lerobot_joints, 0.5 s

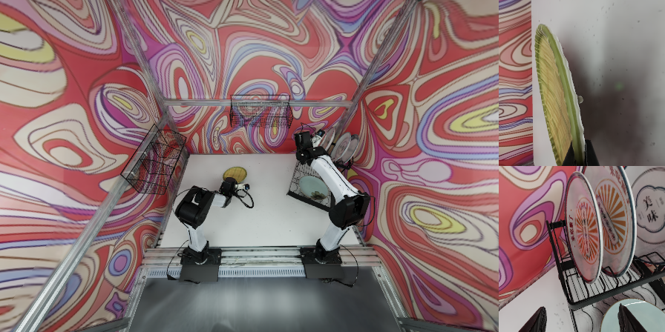R joints 18 103 105 -45 49 42, 472 -290 331, 68 -58 -44, -68 -72 -11, 60. L joints -23 105 41 31 -11 70, 424 162 51, 82 -12 -56, -57 -12 -81, 5. Camera -120 63 892, 64 -1 -77, 0 -100 0
{"right_j1.pos": 17.7, "right_j2.pos": 102.8, "right_j3.pos": 104.8, "right_j4.pos": -45.2, "right_j5.pos": 48.7, "right_j6.pos": 42.4, "right_grip.pos": 65, "left_j1.pos": -22.8, "left_j2.pos": 105.4, "left_j3.pos": 40.6, "left_j4.pos": 30.8, "left_j5.pos": -11.2, "left_j6.pos": 70.2, "left_grip.pos": 6}

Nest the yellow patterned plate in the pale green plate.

{"right_j1.pos": 19.5, "right_j2.pos": 92.6, "right_j3.pos": 93.5, "right_j4.pos": -51.8, "right_j5.pos": 22.1, "right_j6.pos": 52.1, "right_grip.pos": 65, "left_j1.pos": -24.9, "left_j2.pos": 102.5, "left_j3.pos": 38.7, "left_j4.pos": 39.7, "left_j5.pos": 11.6, "left_j6.pos": 75.2, "left_grip.pos": 0}
